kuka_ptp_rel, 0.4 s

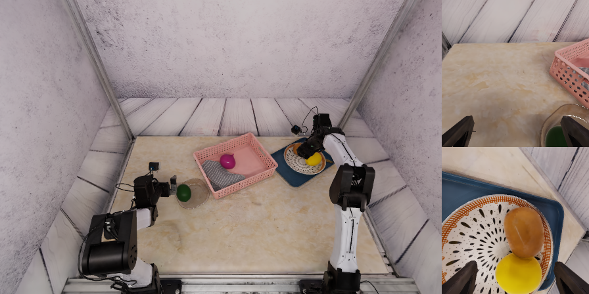R joints -4 136 124 -50 -2 -49, 579 -346 111, 49 -1 -87, 61 -71 35, 83. L joints 6 88 27 37 12 2, 404 317 114, 91 -10 -39, -9 -99 5, 95. Camera -130 72 907, 67 0 -74, 0 -100 0

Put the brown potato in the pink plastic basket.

R: PTP_REL {A1 -1.71, A2 0.88, A3 0.05, A4 0.49, A5 -0.86, A6 -3.45}
R: GRIP(82.5)
